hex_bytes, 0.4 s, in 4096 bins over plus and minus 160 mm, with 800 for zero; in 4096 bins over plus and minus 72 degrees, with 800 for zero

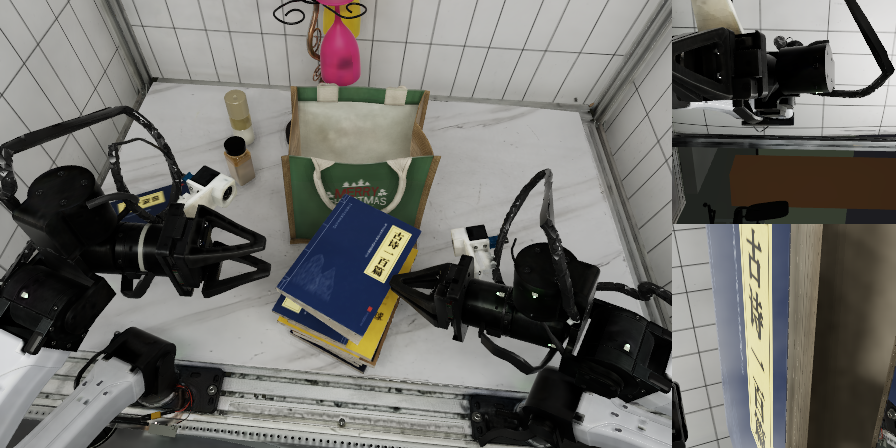R 88 516 243, -86 32 40, 26 95 -19, 5. L -86 419 230, 100 4 -4, 4 -100 2, 50. Camera 742, 0 84 55, 100 -1 0

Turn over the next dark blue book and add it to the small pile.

65955877E919685788FFF7E882F7F77EC80081E74F
